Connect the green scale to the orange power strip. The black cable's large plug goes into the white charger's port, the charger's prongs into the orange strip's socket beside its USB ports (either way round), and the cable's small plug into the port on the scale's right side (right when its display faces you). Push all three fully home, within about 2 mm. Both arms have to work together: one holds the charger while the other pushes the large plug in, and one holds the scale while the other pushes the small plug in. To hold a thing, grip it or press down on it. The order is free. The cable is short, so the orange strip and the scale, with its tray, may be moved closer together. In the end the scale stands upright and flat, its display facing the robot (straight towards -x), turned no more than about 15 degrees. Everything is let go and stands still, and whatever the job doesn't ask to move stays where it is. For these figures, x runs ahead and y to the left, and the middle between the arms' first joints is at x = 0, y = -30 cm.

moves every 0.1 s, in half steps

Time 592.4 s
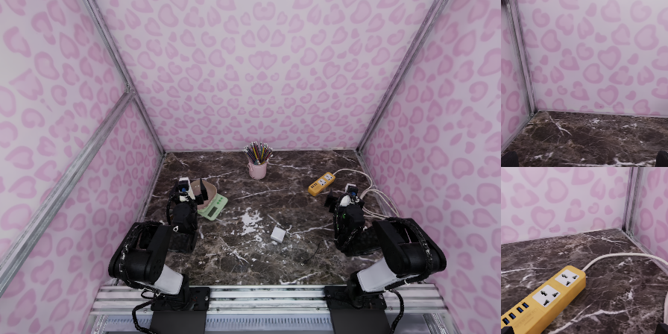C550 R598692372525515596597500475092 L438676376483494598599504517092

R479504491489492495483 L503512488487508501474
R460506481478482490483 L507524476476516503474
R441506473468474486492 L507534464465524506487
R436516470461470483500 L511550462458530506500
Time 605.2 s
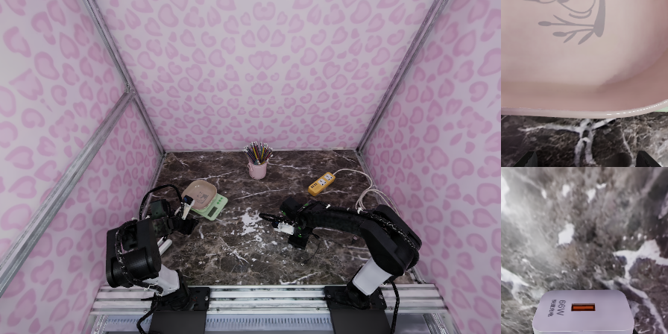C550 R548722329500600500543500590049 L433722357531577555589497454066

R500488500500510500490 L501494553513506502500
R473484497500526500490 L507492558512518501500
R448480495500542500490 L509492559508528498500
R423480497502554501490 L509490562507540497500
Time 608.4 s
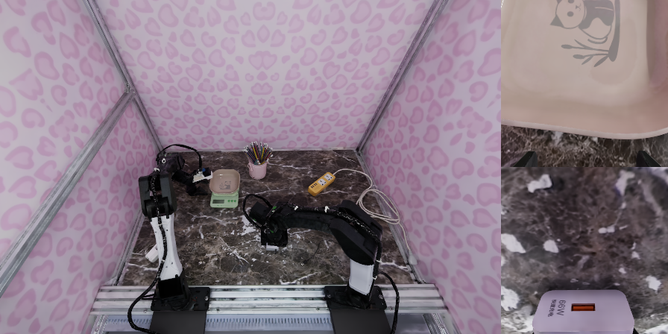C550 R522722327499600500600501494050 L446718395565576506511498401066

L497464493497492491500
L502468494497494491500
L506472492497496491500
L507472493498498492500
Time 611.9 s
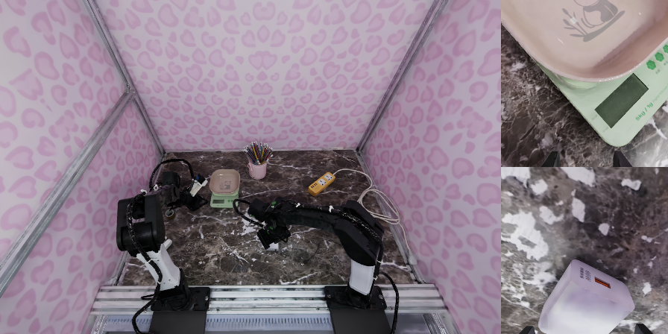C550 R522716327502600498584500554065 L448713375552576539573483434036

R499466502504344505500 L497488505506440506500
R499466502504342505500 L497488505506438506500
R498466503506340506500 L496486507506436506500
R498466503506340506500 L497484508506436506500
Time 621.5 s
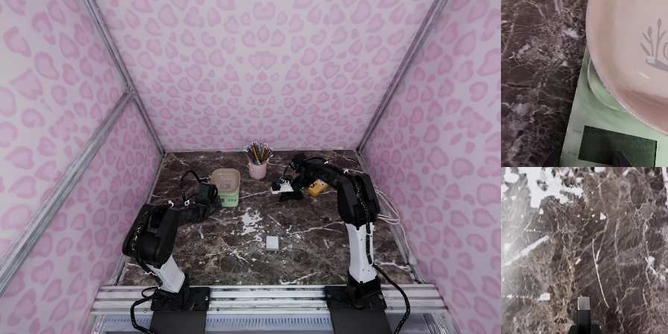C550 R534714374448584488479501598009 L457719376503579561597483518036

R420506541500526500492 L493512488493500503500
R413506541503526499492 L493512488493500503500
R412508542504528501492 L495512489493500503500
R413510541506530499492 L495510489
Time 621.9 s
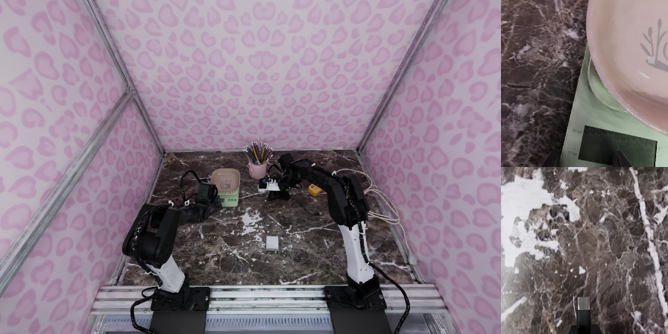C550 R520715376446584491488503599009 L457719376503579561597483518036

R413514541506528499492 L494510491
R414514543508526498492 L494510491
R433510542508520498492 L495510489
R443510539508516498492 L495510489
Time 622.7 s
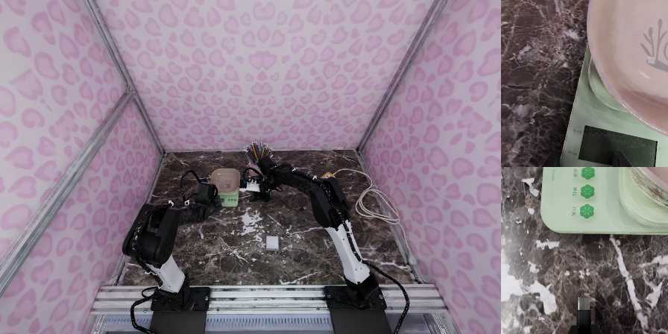C550 R501719378447584495499505600009 L457719376502579561597483518036

R475504527510506499492 L495510489
R474504528510504499492 L495510489
R471504529509504501492 L495510489
R472504527509502501492 L495510489
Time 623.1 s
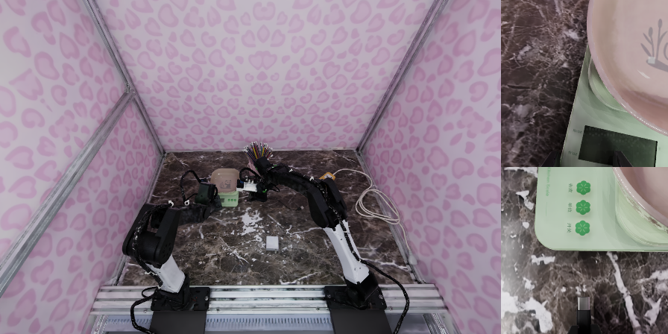C550 R498719378446584496500504600009 L457719376502579561597483518036

R477506523509504501492 L495510489
R478506522508502498492 L495510489
R481504521508502498492 L495510489
R486504524510502499492 L495510489
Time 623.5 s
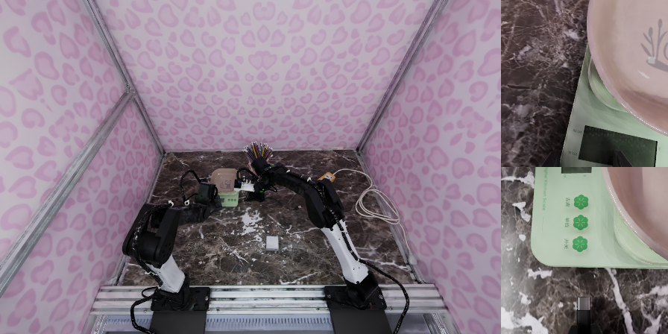C550 R495720379446584496500504600009 L457719376502579561597483518036

R494504520508504498492 L495510489
R496504521508504498492 L495510489
R496504521508504498492 L495510489
R496502521507502500492 L495510489
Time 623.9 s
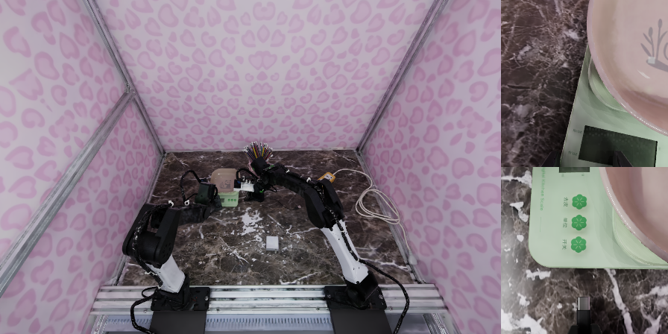C550 R495720379447585497500504600009 L457719376502579561597483518036

R494502520507502500492 L495510489
R494500516506502502492 L495510489
R498498511 L495510489
R498498506 L495510489
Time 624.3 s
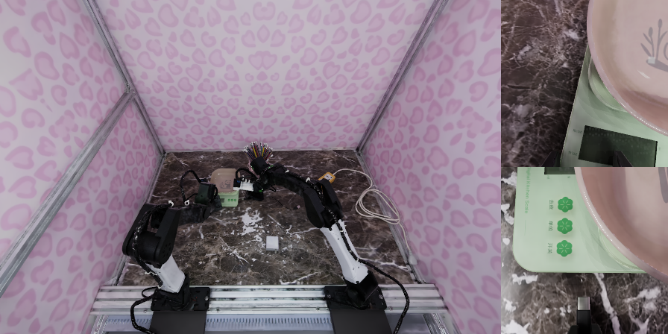C550 R495720381447585500501501600009 L457719376502579561597483518036

L495510489
L495510489
L495510489
L495510489
R493500503 L495510489
R487500508 L495510489
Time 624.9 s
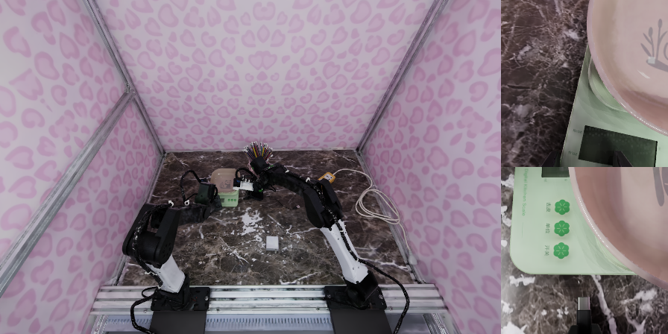C550 R494720382446584501501500600009 L457719376502579561597483518036

R481502511 L495510489
R481506507 L495510489
R488508497 L495510489
R490508493 L495510489
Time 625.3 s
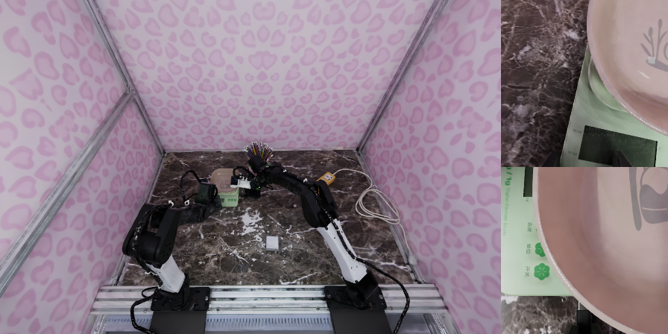C550 R491720385445584501502499600009 L457719376502579561597483518036

R491504492 L495510489
R489502495 L495510489
R490502493 L495510489
R489504491 L498510489
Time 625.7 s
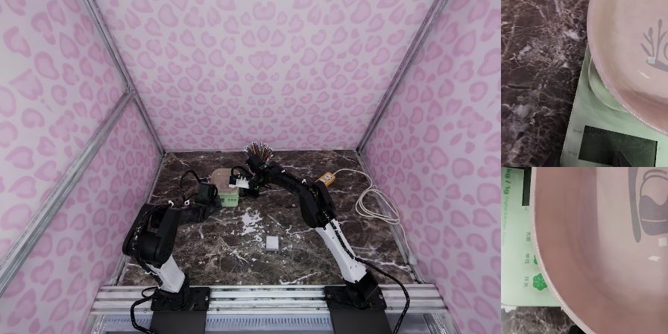C550 R489720385446584501502500600009 L457719376502579561597483518036

R488504489 L499510490
R488502489 L499510490
R489500491 L499510490
R489498491 L501510488
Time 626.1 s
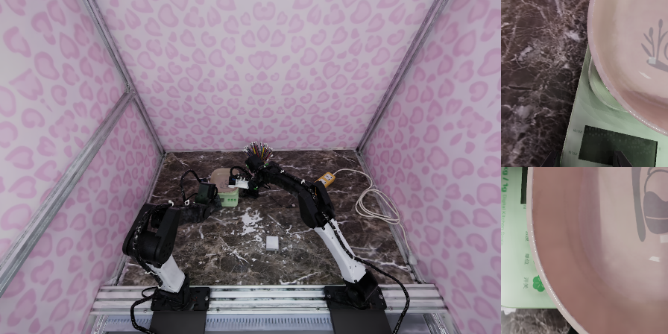C550 R489721385447585501503500600009 L456719377502579562597483518036

R489498491 L501510488
R491498492 L501510488
R491498492 L501510488
R490498493 L501510488
R492498494 L501510488
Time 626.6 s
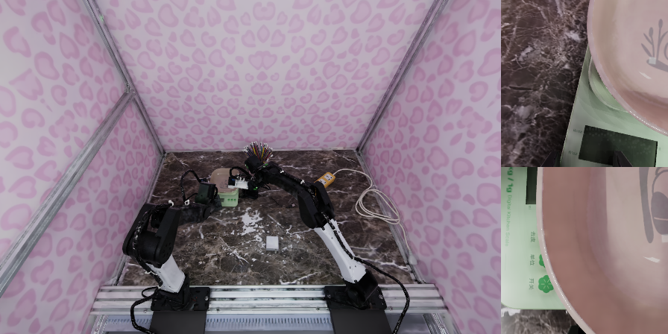C550 R489721384447585500502501600009 L456719377502579562597484518036

R492498497 L501510488
R496496499 L501510488
R496496499 L502510487
R496496499 L501510488
R496498499 L502510487
R497498501 L502510487
R497498501 L502510487
R497496501 L501510488
R497498501 L501510488
L503510488
L503510488
L503510488
L503510488
R491498499502498504492 L511510488494504498500
R484498499 L519510486495506497500
R476494496501494506492 L523510487494508494500
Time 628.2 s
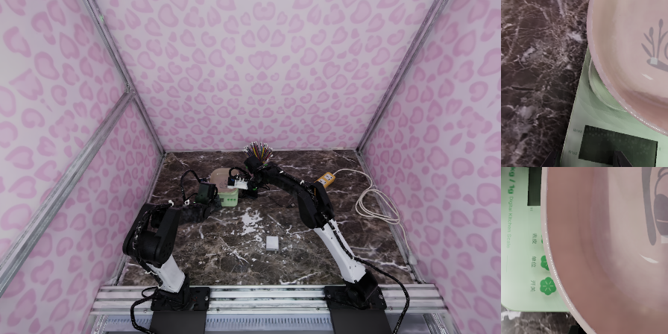C550 R488721384447585500502501600009 L456719377501579561597484519036

R467490492502492508492 L529512486494510491500
R462486489501492510492 L534512484494512491500
R459482482501490510492 L542512484493516488500
R460482481501490510492 L542512484493516488500
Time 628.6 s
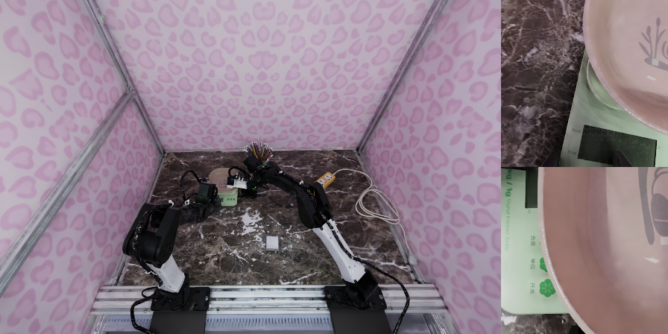C550 R487721385447585500502501600009 L456719377500579562597484520036

R462482482502490511492 L542512484493516488500
R462484482502490511492 L542512484493516488500
R462484482502490511492 L542510484493516488500
R462482482502490511492 L542512484493516488500
R460482481502490511492 L542510484493516488500
R462484482502492511492 L542510484493516488500
R463484483502492511492 L542512484493516488500
R473488487502494508492 L533510486494514491500
R483492489501494506492 L528510487494512491500
R489494491501496503492 L523510487494510494500
R493496493 L521510487494508494500
R494498494 L515508488495508497500
R496498495502498501492 L511506491497506498500
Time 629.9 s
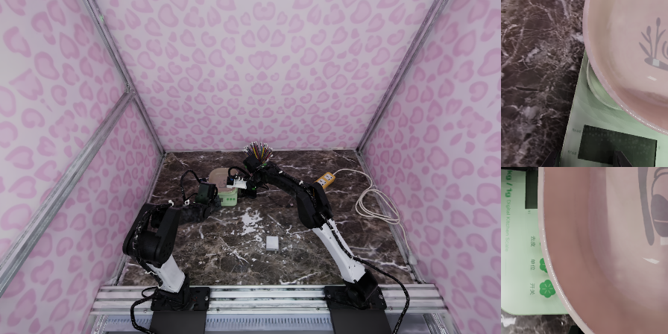C550 R487721385447585501501500600009 L455719377500579562597485520036

R497500493 L506506492
R501500496 L502504494498504499500
R504500493 L504504493
R506500492 L509504494498506496500
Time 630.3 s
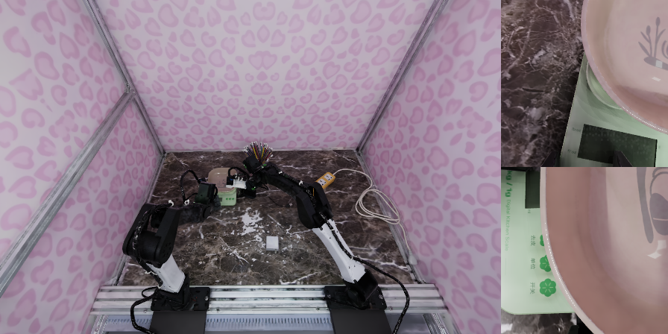C550 R486721385445584501501499600009 L454719377498579562597486521036

R507500493 L510504492498506496500
R508500491 L512504493498508496500
R508500491 L513504492498508496500
R508500491 L513504492498508496500
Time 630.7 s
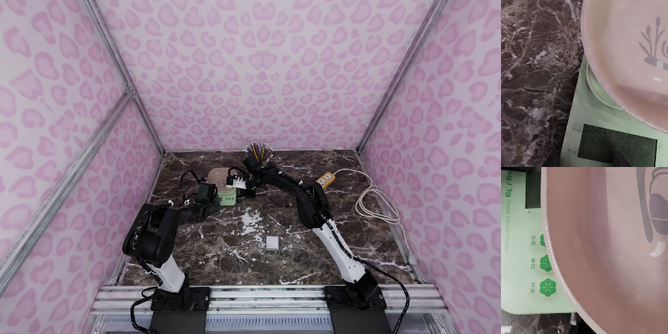C550 R486721385445583502501499600009 L454719377497579562597486521036

R508500491496500495492 L513504492498508496500
R508500491496500495492 L513504492498508496500
R508500491496500495492 L513504492498508496500
R508500491496500495492 L513504492498508496500
R508500491496500495492 L513504492498508496500
R507500493 L514504493498508496500
R506498494 L514504493498508496500
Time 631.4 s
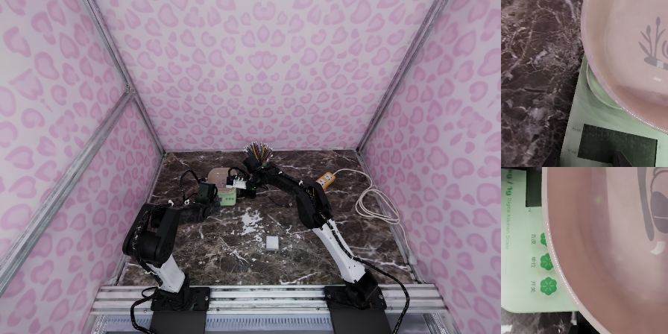C550 R486721385445584501501500600009 L454719377497579562597487521036

R506498494 L514504493496508495500
R503496499 L513504492497508493500
R508492524507504500492 L513504492496508495500
R519494539509508501492 L513504492498508496500
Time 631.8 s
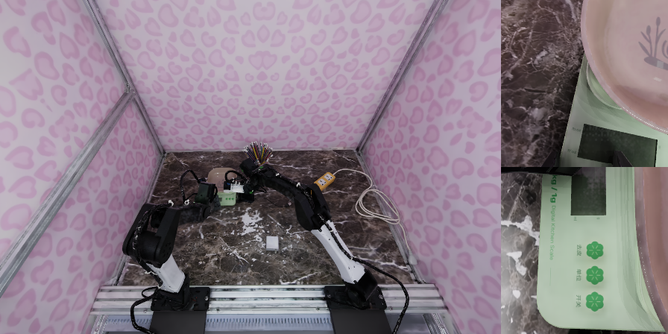C550 R484722379447584495497504600009 L454719377497579562597487521036

R518494538509508501492 L513504492498508496500
R516492537509508501492 L513504492498508496500
R509494526507506500492 L513504492498508496500
R503496514506504499492 L513504492498506496500
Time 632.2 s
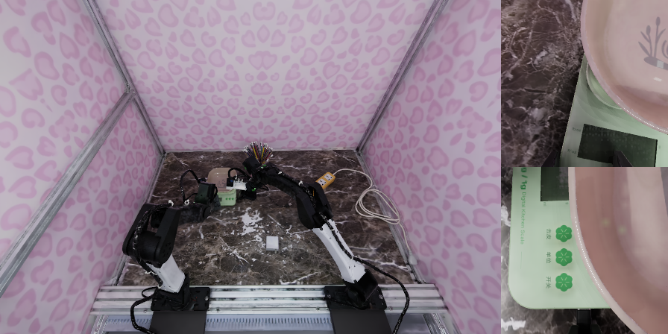C550 R486722383446584498500502600009 L454719377497579562597487521036

R497496505 L513504492498506496500
R497496501 L512504493498506496500
R498496499 L512504493498506496500
L512504493498506496500
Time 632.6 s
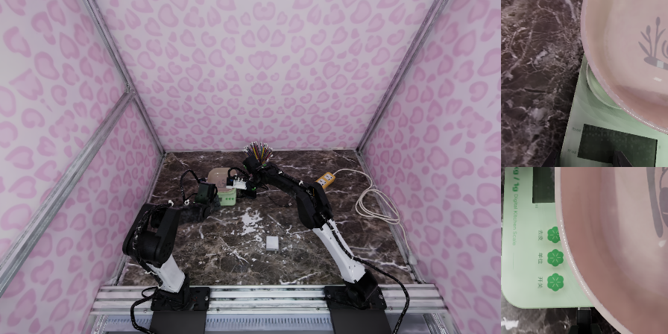C550 R486721384446584501500499600009 L454719377497579562597487521036

L512504493498506496500
R501504496 L510504492498506496500
R501506496 L512504493498506496500
R501506496 L512504493498506496500
R501506496 L512504493498506496500
R501506496 L510504492498506496500
R504506501498496499492 L512504493498506496500
R509504504498494499492 L512504493498506496500
R513504509498490499492 L512504493498506496500
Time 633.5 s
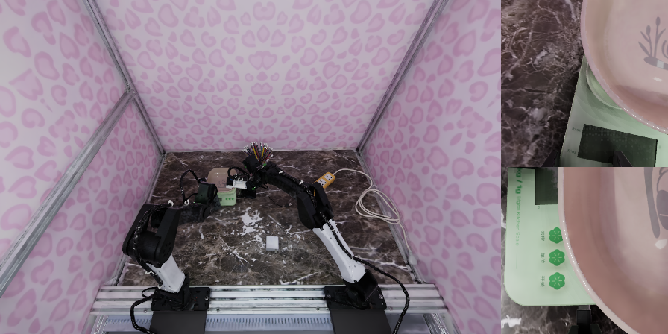C550 R486719384446584501500499600009 L454719377497579562597487521036

R510506507500490500492 L512504493498506496500
R504518505498492499492 L512504493498506496500
R502538497493494496492 L512504493498506496500
R498538496492494497492 L510504492498506496500
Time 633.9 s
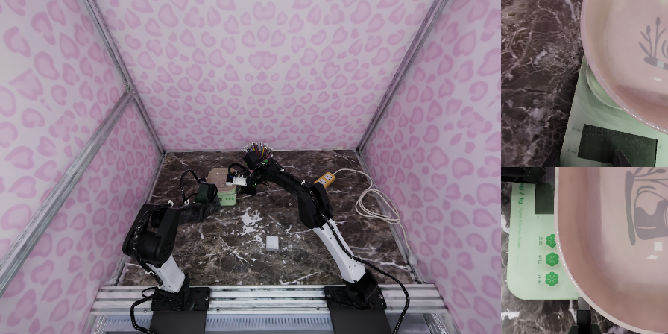C550 R486715386445584502499496600009 L454719377497579562597487521036

R499542494492494497492 L512504493498506496500
R504548491491494496492 L512504493498506496500
R504548491491494496492 L512504493498506496500
R503546492492496497492 L512504493498506496500
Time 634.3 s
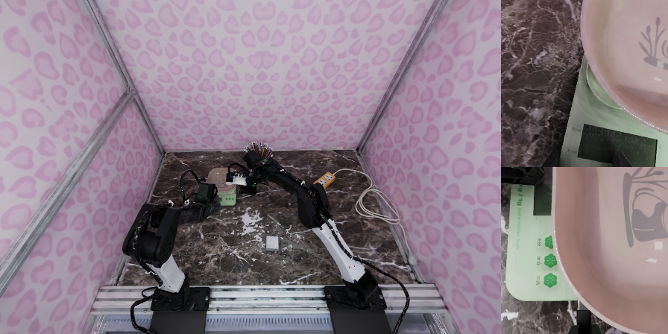C550 R486716386446584502498497600009 L454719377497579562597487521036

R501544491492496497492 L510504492498506496500
R503538492494496498492 L510504492498506496500
R502526494 L512504493498506496500
R499512497 L512504493498506496500
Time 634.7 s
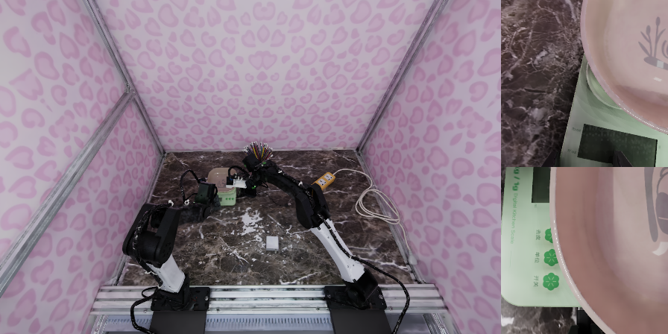C550 R486721385447584498497500600009 L454719377497579562597487521036

R500502500 L512504493498506496500
L512504493498506496500
L512504493498506496500
L512504493498506496500
L512504493498506496500
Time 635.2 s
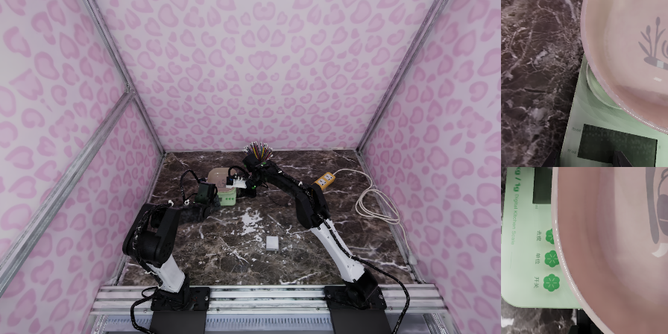C550 R486721385446584498496500600009 L454719377497579562597487521036

L512504493498506496500
L512504493498506496500
L510504492498506496500
L512504493498506496500
L512504493498506496500
R501498503 L512504493498506496500
R501498506 L510504492498506496500
R497498505 L512504493498506496500
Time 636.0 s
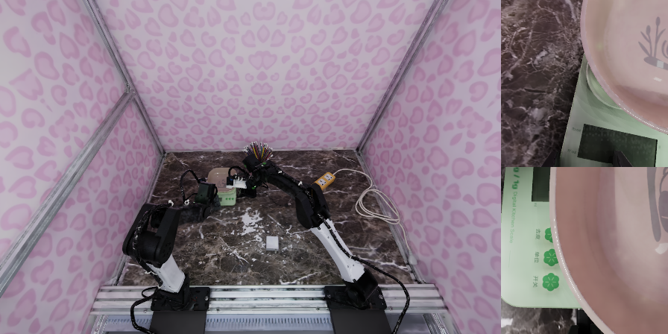C550 R486721385446584498496500600009 L454719377497579562597487521036

R492498504 L512504493498506496500
R489498502 L511508491496506495500
R488498499 L512510489493506496500
R489496498 L513510487493506496500
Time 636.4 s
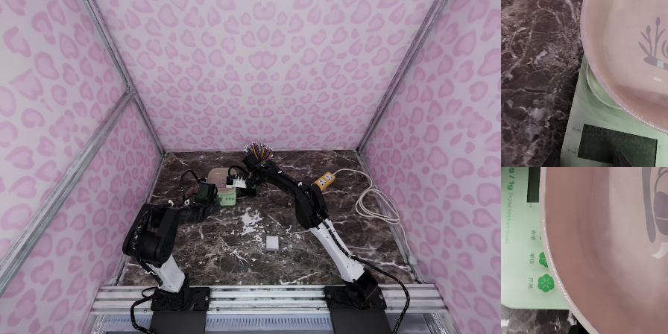C550 R486721386446584498496500600009 L454719377497579562597487521036

R492496502 L513510487496506495500
R492496502 L512510489496506495500
R492496502 L511510488495506497500
R492496502 L512510489493506496500
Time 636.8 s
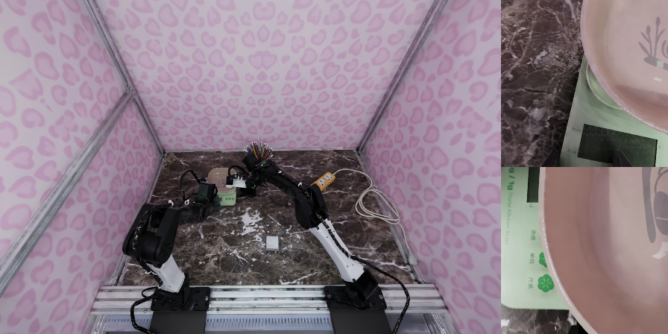C550 R486721386447584498496500600009 L454719377497579562597487521036

R493496503 L512510489495506497500
R493496503 L512510489495506497500
R493496503 L511510488496506495500
R493496503 L511510488495506497500
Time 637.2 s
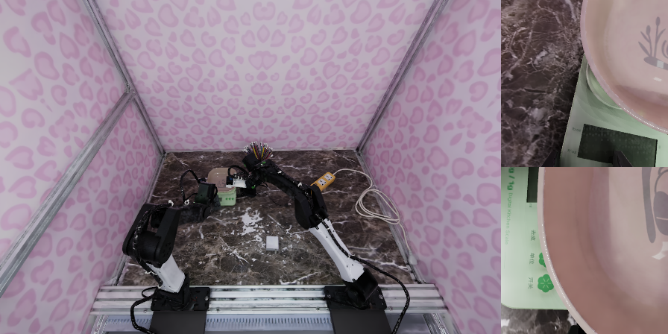C550 R486721386447585497496501600009 L454719377497579562597487521036

R493496503 L511510488495506497500
R493496503 L512510489495506497500
R493496503 L511510488496506495500
R493498503 L511510488495506497500
R493496503 L511510488495506497500
R493498503 L512510489495506497500
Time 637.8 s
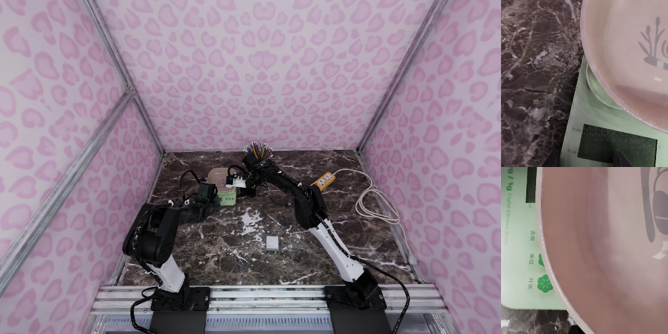C550 R486721386447585498497501600009 L454719377497579562597487521036

R496496499 L511510488493506496500
R498494496 L511510488493506496500
R499496494502498501492 L511510488493506496500
R499496490 L512510489495506497500
